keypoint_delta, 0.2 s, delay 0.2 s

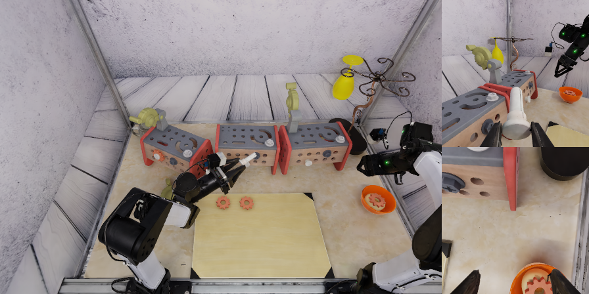R 498 683 480, -9 88 47, 99 4 11, 66. L 45 624 453, 85 -18 49, 50 1 -87, 26. Camera 848, -2 76 65, 100 2 0

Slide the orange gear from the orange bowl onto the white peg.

R535532422527512505536507465 L499497500492497512509497484
